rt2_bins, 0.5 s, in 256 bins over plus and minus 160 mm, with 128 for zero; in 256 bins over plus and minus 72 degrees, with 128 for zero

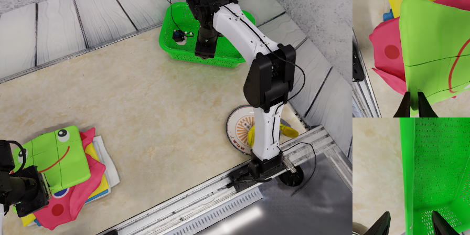R 454 -320 137, 20 -15 -97, 79 -56 25, 55. L 197 305 168, 8 0 -100, 100 5 8, 9. Camera 4 2 809, 34 -15 -93, -42 -91 0

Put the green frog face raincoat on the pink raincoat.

0 128 128 128 128 128 128 94 96 123 93 129 121 130 255
